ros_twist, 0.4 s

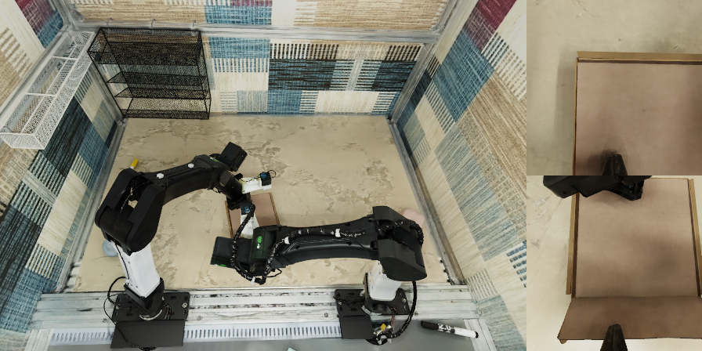R 146 34 116, 59 8 -80, 17 -99 2, 0. L 297 42 66, 7 -45 -89, -98 -20 3, 0. Camera -163 27 882, 57 -3 -82, -2 -100 3

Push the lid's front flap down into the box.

right_twist: {linear: {x: -0.013, y: -0.039, z: -0.091}, angular: {x: -0.03, y: 0.01, z: -0.06}}
right_gripper: {position: 0.000}
left_twist: {linear: {x: 0.000, y: 0.000, z: 0.000}, angular: {x: 0.00, y: 0.00, z: 0.00}}
left_gripper: {position: 0.000}
